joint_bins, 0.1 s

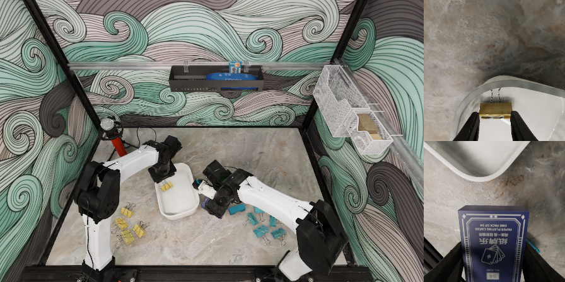R joints 43 88 65 -50 -5 -14, 226 -70 117, 15 25 -96, 86 -52 0, 58. L joints -26 117 89 -56 -13 -60, 383 160 61, 19 16 -97, 56 -83 -3, 37. Camera -134 -60 893, 66 0 -75, 0 -100 0

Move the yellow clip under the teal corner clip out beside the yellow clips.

128 128 128 128 128 128 45 128 128 127 130 128 128 102
